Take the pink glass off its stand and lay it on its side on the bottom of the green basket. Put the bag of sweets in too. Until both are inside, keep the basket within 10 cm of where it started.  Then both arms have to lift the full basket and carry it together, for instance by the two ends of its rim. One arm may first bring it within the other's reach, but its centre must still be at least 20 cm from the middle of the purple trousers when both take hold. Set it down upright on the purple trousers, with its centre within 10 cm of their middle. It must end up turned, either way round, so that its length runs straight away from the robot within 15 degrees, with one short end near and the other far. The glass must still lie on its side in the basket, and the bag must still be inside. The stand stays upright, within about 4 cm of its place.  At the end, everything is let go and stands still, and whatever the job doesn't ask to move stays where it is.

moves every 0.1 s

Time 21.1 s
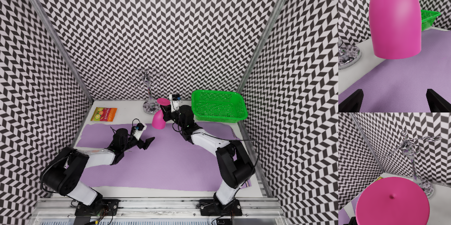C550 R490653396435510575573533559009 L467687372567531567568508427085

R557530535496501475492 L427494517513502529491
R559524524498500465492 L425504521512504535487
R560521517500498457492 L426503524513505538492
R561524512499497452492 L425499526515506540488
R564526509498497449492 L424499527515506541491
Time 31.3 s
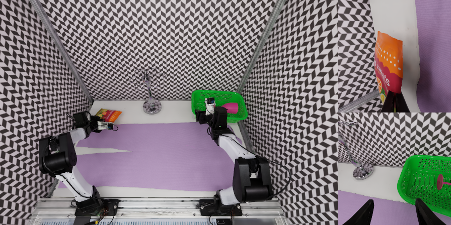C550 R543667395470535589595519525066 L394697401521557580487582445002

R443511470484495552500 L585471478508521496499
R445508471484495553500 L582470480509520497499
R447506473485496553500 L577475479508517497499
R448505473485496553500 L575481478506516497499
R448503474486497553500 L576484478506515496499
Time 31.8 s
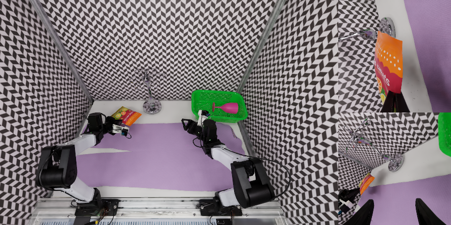C550 R521676381446528579565574518066 L428687392544548576476588458002

R448503475485496554500 L576486478505514496499
R449506475484496554500 L575489479505512497499
R451507475484496554500 L574492479505511497499
R451504474485497554500 L572494478504510498499
R469499485490499538500 L561496480502507499499
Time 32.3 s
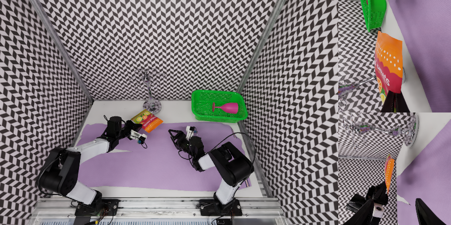C550 R497689367428512569513599496066 L461685381562543565470590469002

R487493495496501521500 L550499482501505500499
R503486506501504511500 L527501492
R507495508500505504500 L510501500
R494502519498505501500 L500501505499496500499
R482506531498504500500 L499502505499496500499
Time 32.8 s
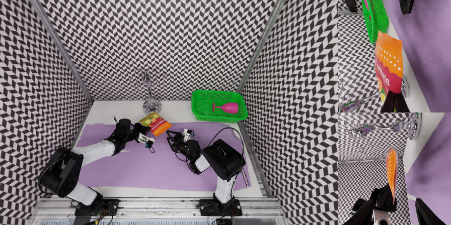C550 R494686367429505570500600494066 L471684376565543562468590471002

R471505541498503500500 L499501505499497500499
R465510541497502499500 L500501504
R469510534498501499500 L500501504
R473507529499500499500 L500501503
R484508519499501499460 L500501503
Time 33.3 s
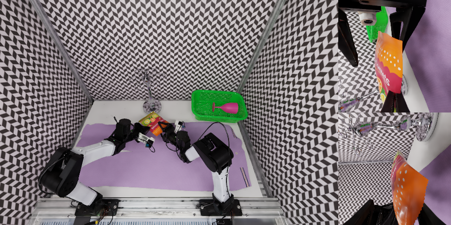C550 R481684380429501570498600496057 L470685377564543564469590470002

R492507511499501499460 L501500503
R497509506498501499460 L501499502
R497505505500500500473 L500503499
R497503504501500500483 L500504499
R497502504501500500486 L500505498
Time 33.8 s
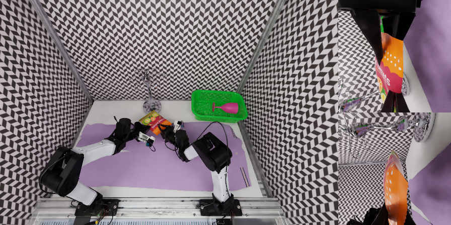C550 R481686381429504571499600494015 L471684378564542564470591471002

R497502504501500500486 L499504499
R497501504501500500486 L499504499
R498500503 L500503498
R499500502 L501502497
L502502497
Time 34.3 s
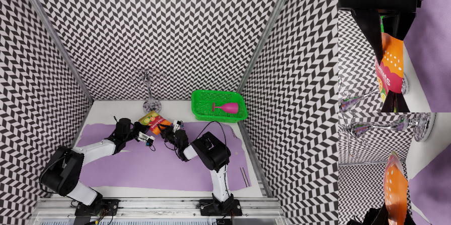C550 R480686382429503570498600494015 L470684379563542565470591470002

L502502497
L502502497
L502502497
L502502497
L502502497
L502502497
L502502497
L502502497
L502501497
L502502497
L502502497
L502502497
L502501497
L501501497
L502501497
L501501498
L501501498500501500540
L501501498500501500540
R500499500500499501489 L500500499500500499534
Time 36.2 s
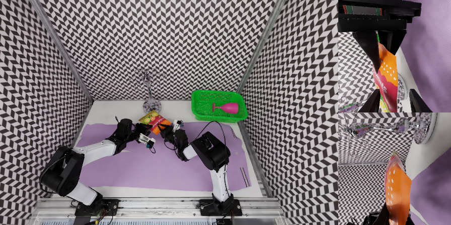C550 R480686383430503571500600496013 L473686376566544560468590470042

R500500498499498502489 L493497507502496499510
R500500497498498502489 L490496510503494500506
R500500498 L492496509503495500500
L493496509503495500500
L493496507503496499500
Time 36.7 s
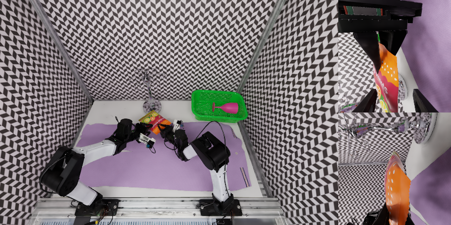C550 R480686383430503571500600495013 L472685376565544562468590470050

R500500498 L495501502500498500500
L498506497497500501500
R498501496500498500490 L486499482495500501500
R497501495500497500490 L473492468493499500500
R515512512496500498490 L464482465492494496500
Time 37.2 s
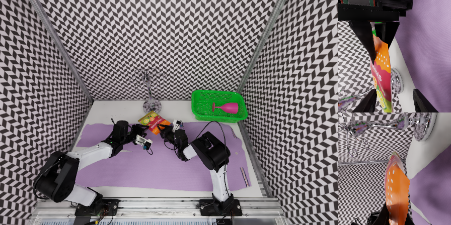C550 R479686382428503569499600494013 L465684372562545564469589467050

R535522530493503497490 L466474470491489491500
R558517543488514494490 L479482480487484486500
R571508548484522492490 L487494487481480482500
R571489541483526492490 L491502493477477480500
R571468538485529492490 L492503495476475479500
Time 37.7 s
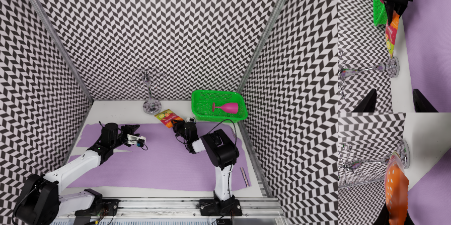C550 R503691397445520581503597477012 L457676368555543572495587452050

R574459537486531491490 L494500494477474478500
R578466536483532490490 L494497494478474477500
R583477534479534489490 L494494495479473477500
R585485530476534489490 L494491496479472476500
R582488526475533489490 L495488497480472476500
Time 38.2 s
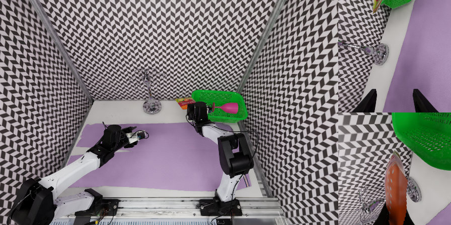C550 R531673415481536591499593463012 L454676366543549576534569436050

R580487523475531489490 L495485497480472476500
R568505522475524491490 L494486497480472476500
R557531521472517493490 L494487495480472477500
R545559519470509495490 L494489494480472477500
R537570519472504498490 L495490493480473477500
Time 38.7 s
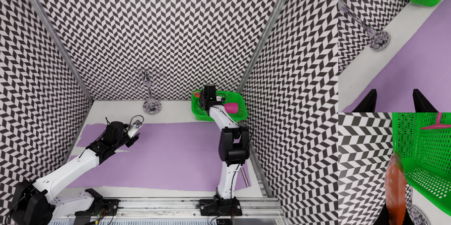C550 R555672430505555583493583445012 L452672365532556576571539441050

R529564519478502499490 L495491493479473477496
R522552520485501499490 L496492493478473477500
R512539518491501499490 L499490496481476479500
R507533516495500498490 L501488499484479481500
R503531506495500498490 L501492498489486488500
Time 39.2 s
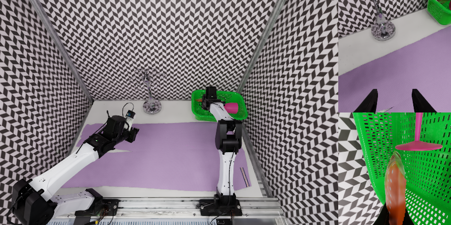C550 R562693438506568573490573433012 L451667366526563573592506462047

R503531499495500498490 L501496497492492493500
R502519498497500497490 L501500496495496498500
R502511497498500497490 L502501497497499500500
R502509497498500497490 L502498498
R503510497497500497490 L503497499
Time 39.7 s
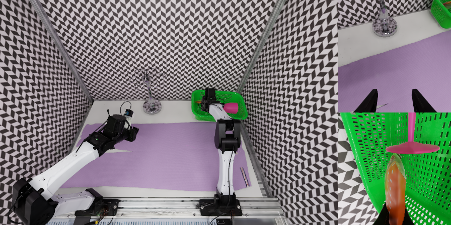C550 R562697439506569573490573432012 L451667365525566571594500467047

R503510496497500497490 L503497499
R503510496497500497490 L502497500
R503509496497500498490
R503508497497500498490
R502506497
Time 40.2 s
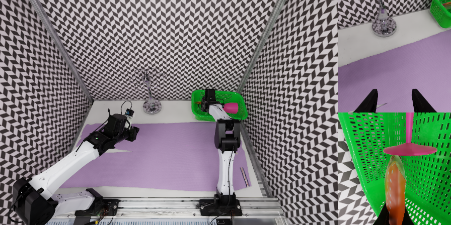C550 R562698438507569572491572431012 L452667365525566571594501466047

R501505497
R501503498
R501503498
R500503498
R500502498
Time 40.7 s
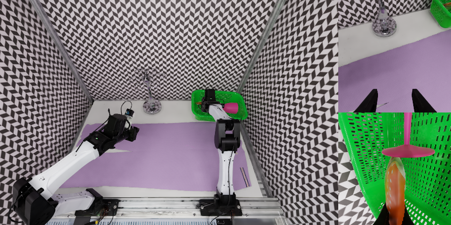C550 R562699438508570571492572431012 L452667365525566571594501466047

hold
hold
R499501499499500500537
R499501499500500500537
R500500500500500500527
hold
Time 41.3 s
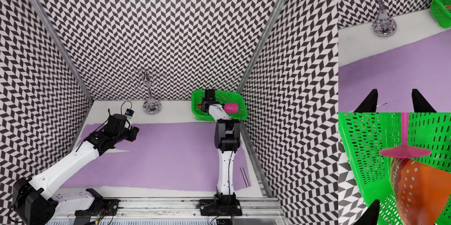C550 R562699437508571570492571430048 L452667365525566571594501466047

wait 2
R500501499500500500500
R500502498499500500500
R499495489497500500500
R499487480496500500500
R499472470494501500500
R499450464495501500500
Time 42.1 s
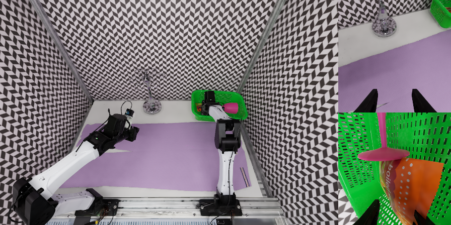C550 R563703431508577564492564424048 L452667365525566571594501466047

R502422467500501498500
R504411468503502497500
R514429464504504493500
R522451461503506490500
R531478452500508488500
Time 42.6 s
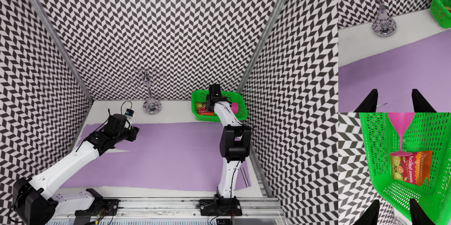C550 R566680419515575565494566425048 L452667365525566571594501466047

R536495447498509486500
R538504443496510488500
R537503443496509490500
R525493464500507493500
R514485483503504496500
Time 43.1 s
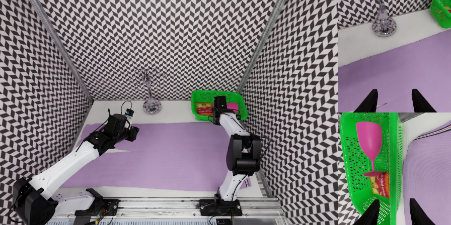C550 R577687398529579554494558419048 L452667365525566571594501466047

R506481498505502497500
R504484499504501498500
R502485498504501499500
R502485498504501499500
R501486498503500499500
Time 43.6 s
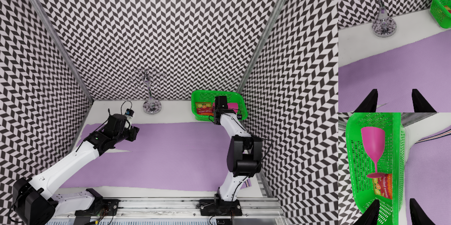C550 R578685398531577556494560420048 L452666365525566571594501466047

R501490499
R501496500
hold
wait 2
R502513507497498502500
R504525515495496504500
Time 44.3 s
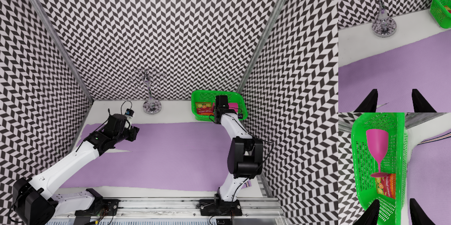C550 R579683398531576557495561421048 L452666365525566571594501466047

R508536522493497505500
R509544526492497506500
R508545527493498506500
R508542526494498506500
R507535524496499505500
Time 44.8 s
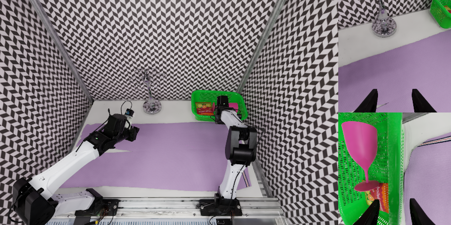C550 R584698406528583549493552415048 L452666365525566571594501466047

R506530520497499504500
R503520513498499503500
R500512510499499503500
R499507507500499503484
R498507506500499503484
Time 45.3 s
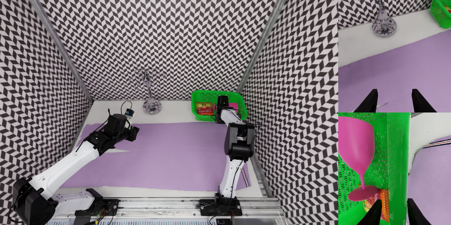C550 R585702409527584547492551414037 L452666365525566571594501466047

R498509504499499503491
R498509504
R499509503
R499506502
R499503501499500501468
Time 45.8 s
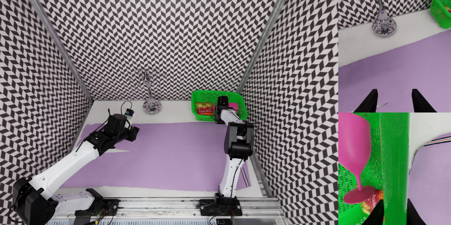C550 R585705409525585547491550414023 L452666365525566571594501466047

R499500501500500500468
R500498501501500500487
R500496502502501500489
R500496502502501500489
R500497502502501500489
R500497502
R500497502
R500497502
R500497502
R500497502
R500497502
R501497502
R501497502
R501497502
R501497502
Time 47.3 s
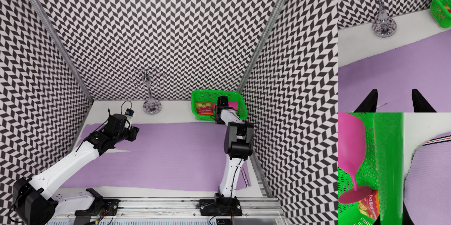C550 R585705409524586546491549413012 L452666365525566571594501466047

R501497502
R500497501
R500498501
R500498501
R500497501
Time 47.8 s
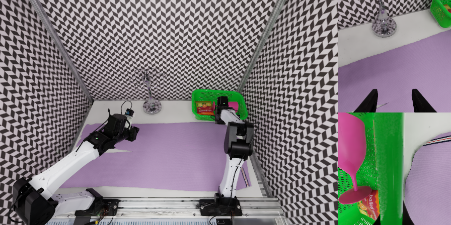C550 R585706409525585546491550414012 L452666365525566571594501466047

R500497500
R500497501
R500497501
R500498500
R500498500
R500498500
R500498501
R500498500
R500498500
R500498500
R498486498499499500490 L508500503499498497500
R496474495499498500490 L517501507499495495500
R489466486501494500490 L525503508498496495500
R485457480504489500490 L528504507498496495500
R477459468506483500490 L527504506498496496500
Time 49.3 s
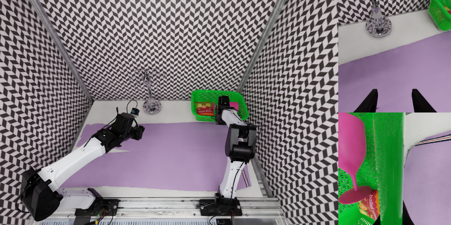C550 R583700404523586546494549413012 L460668367527567569594497467047

R471468459505477500490 L526503506498496496500
R474482458502472500490 L526503506498496496500
R478492463501468500490 L526505506497496496500
R485497472501465500490 L526505505497496496500
R491499476501464501490 L526506505497497496500
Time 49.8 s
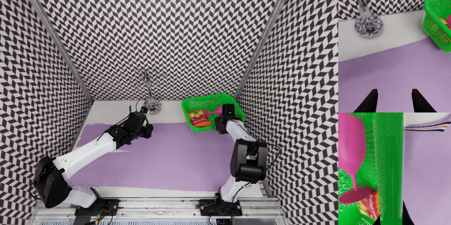C550 R577696385507587549520547414012 L471670369529568567595491469047

R494496481502463501490 L526506505497497497500
R492494484503461502490 L526506505497497497500
R486494484503459503490 L527507505497497497500
R481496483502458504490 L526508504496497497500
R478497482502458505490 L525509504496497497500
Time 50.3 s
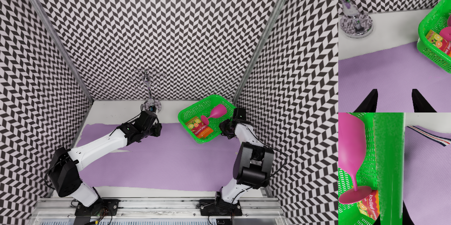C550 R580696379490587549552546428012 L483672372531569565594486470047

R476497482501458506490 L525509504496497498500
R474496485501459507490 L525510503496497498500
R472495488501459508490 L525510502496497499500
R471497492501459508490 L524512502495497499500
R469500491500459509490 L524512501495497499500
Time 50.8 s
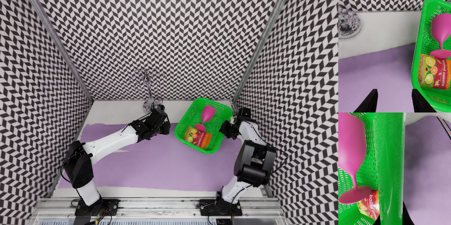C550 R577695375473587541579544458012 L495673375534569563594480471047

R473506495500468509490 L523514501495497500500
R478510500501476509490 L523515500494497500500
R480518496498486511490 L525513502496498500500
R480523493495492512490 L526512503497498500500
R480518492495495513490 L516510501497499501500
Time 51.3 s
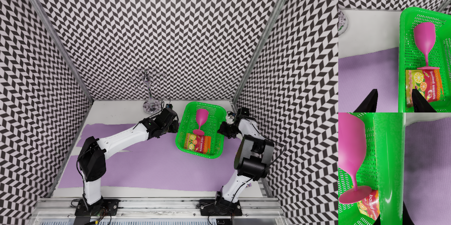C550 R576699376468587536587542475012 L506675377537569562593476472047

R480514491495496513490 L506510499497499502500
R481511490495496513490 L498509497497498503500
R481510490495496512490 L496509496498498503500
R481510490494496512490 L497509497498499503500
R482510490494496512490 L497509497498499503500
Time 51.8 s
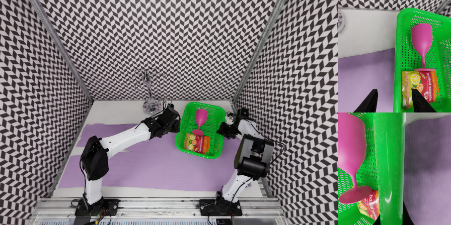C550 R575700376466587536586544475012 L508675377537570562593475473047

R483508490494496511490 L497509497498499503500
R485504491496497510490 L498508497498499503500
R488498493498498508490 L499506498
R491496497500499506490 L499504498
R494496499500499504490
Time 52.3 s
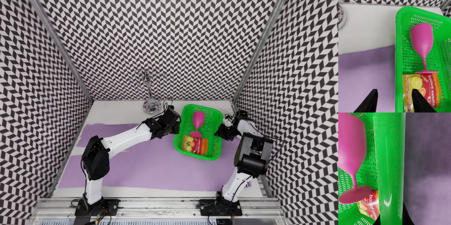C550 R571702374458585531583550475012 L507678376534572560594477474047

R497497500 L500498501
L500498500
L500498501
R501499501 L500498500
R501499501 L500498500
R501499501 L500498500
R501499501 L500498500
L500498501
L500498500
L500498500
L500498500
L500498500
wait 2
R502501502501501499490 L508510507499501500500
R502502504502501499490 L516523514497503501500
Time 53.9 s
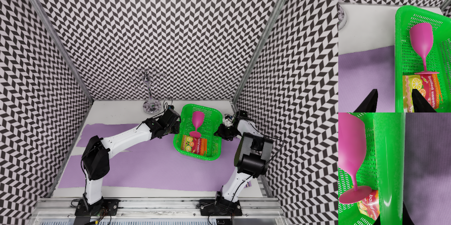C550 R571702374456584531582551476012 L507678377534572561594477474047

R502504504 L523534522496503502500
R502507503 L525544525495503503500
R501509499 L521545525495502503500
R499512496498500500490 L516540526496501502500
R499511495 L510530523497501501500
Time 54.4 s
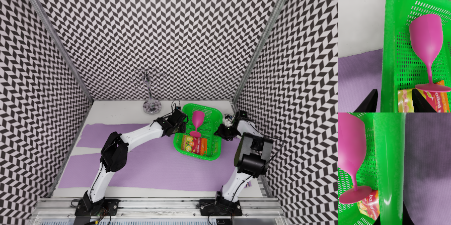C550 R571703375457584533583551477012 L517692386533575557594478474047

R499509496 L506525519
R500509496 L502517511498501501486
R500509497 L501512507499501501486
R500509497 L500509504499501501460
R500509496 L500508503499501501467
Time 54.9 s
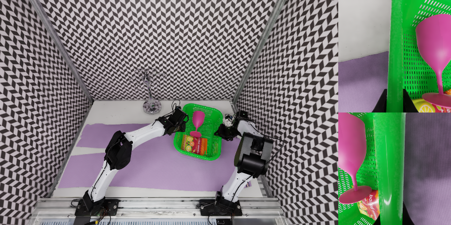C550 R571703375457584533583551477012 L517695389531576557595480475016

R499508497 L504507502499502500485
R499507497 L502506503499501500485
R499505497 L503505503499501499485
R499504497 L502503501
R499504497 L502503500
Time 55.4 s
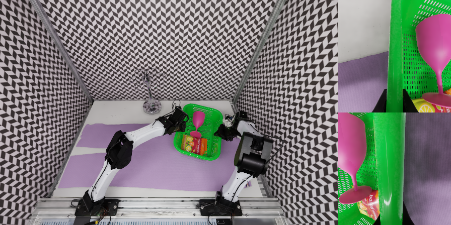C550 R571704375457584533582552476012 L517696390532576557595480474016

R499503497 L502503500
R499503497 L502503500
R499503497 L501503500
R499503497 L501503499
R499503497 L501503499
R499503497 L501502499
R499503497 L501502499
R499502498 L501502499
R499502497 L501502499
R499502497 L500502500
R499502498 L500502500
R499502498 L500502500
R499502498 L501502499
R499502498 L501502499
R499502498 L501502499
R499502498 L500502500
R500502498
R495488492496500501490 L494491496498500502490
R491475487493501502490 L488481491496500504490
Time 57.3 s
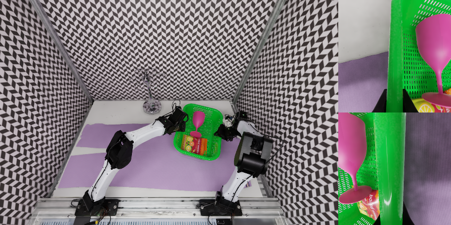C550 R571704375457584533582551476012 L517696390532576556594479474016

R490462489495502501490 L488463494499499502490
R489450493498502501490 L489447498502499499490
R477449497503501500490 L477442496506496497490
R466449502508499500490 L465438494510493496490
R449455500509497500490 L447444485511491497490
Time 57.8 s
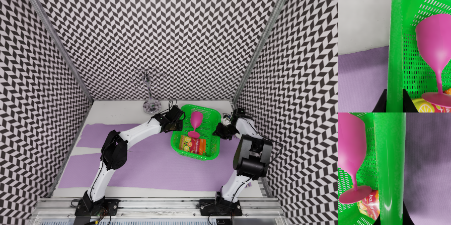C550 R565697371458587526583549474012 L511691386532580551594476478016

R441463498509496501490 L438451480511489498490
R438471496509496501490 L435460476510489498490
R439474497509497501490 L436465476510489499490
R440474499510497501490 L436467475510490500490
R440473501511497501490 L436468475510490501490
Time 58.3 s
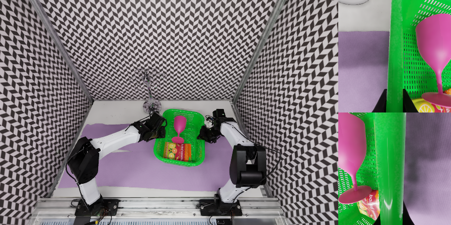C550 R540695363454587519585549482012 L484689371525582552597477489016

R439473502512497501490 L436469476511491501490
R438474502512497501490 L437470476511491501490
R440475505513497502490 L443470480513493500490
R442477507514497503490 L449470485514494499490
R455486510515499503490 L464479493515496498490
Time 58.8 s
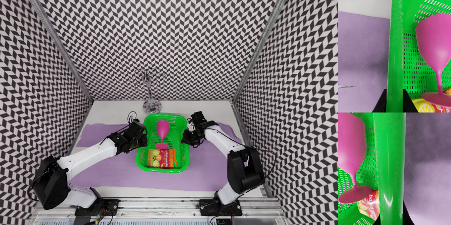C550 R516695356451586514586550492012 L460689358518581555598478500016

R466495513515500503490 L477487501515498497490
R477504515514500503490 L488496507514499497490
R482507516513500503490 L492499510513499498490
R485504517512500503490 L495495511513500499490
R487501517510499503490 L496492510511499500490
